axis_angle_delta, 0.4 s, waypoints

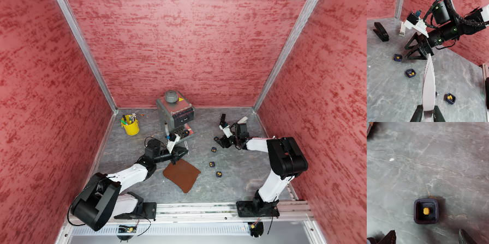R 403 -189 48, 55 42 -72, 60 -80 -1, 57. L 248 56 177, 35 -91 -21, -84 -41 35, 8. Camera -139 79 870, 64 -2 -77, -2 -100 1

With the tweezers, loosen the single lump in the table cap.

right position: 1.2 0.6 -0.6; rotation: 0.16 -0.85 -0.50 2.0
left position: 0.0 0.0 0.0; rotation: 0.61 0.37 0.70 0.1; gripper: 0.0
